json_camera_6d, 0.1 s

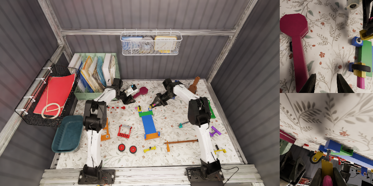R 101 92 993, -72 55 42, 49 83 -26, 17. L -53 51 1017, 66 27 70, 42 64 -65, 33. Camera 894, 0 -63 -78
{"right": {"position": [0.101, 0.092, 0.993], "rotation": [0.495, -0.025, 0.869, 0.491, 0.833, -0.256], "gripper": 0.017}, "left": {"position": [-0.053, 0.051, 1.017], "rotation": [0.623, -0.719, -0.308, 0.418, 0.639, -0.646], "gripper": 0.033}}

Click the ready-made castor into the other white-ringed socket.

{"right": {"position": [0.102, 0.097, 0.999], "rotation": [0.501, -0.016, 0.865, 0.498, 0.823, -0.273], "gripper": 0.000}, "left": {"position": [-0.053, 0.051, 1.017], "rotation": [0.623, -0.719, -0.308, 0.418, 0.639, -0.646], "gripper": 0.033}}
